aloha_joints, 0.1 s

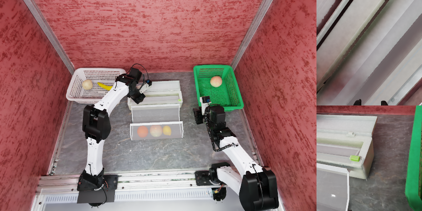R joints 7 60 29 2 -10 0, 334 -238 156, 84 27 -48, 26 -96 -8, 32. L joints -24 126 114 -61 7 25, 446 85 106, 22 -22 -95, -77 -64 -3, 15. Camera -115 -1 948, 52 -2 -85, -4 -100 0
[-0.413, 2.198, 1.987, -1.058, 0.114, 0.442, 0.17, 0.124, 1.046, 0.512, 0.029, -0.166, 0.005, 0.35]

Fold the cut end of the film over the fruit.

[-0.457, 2.143, 1.968, -1.042, 0.168, 0.665, 0.18, 0.105, 1.003, 0.496, -0.039, -0.232, -0.028, 0.35]
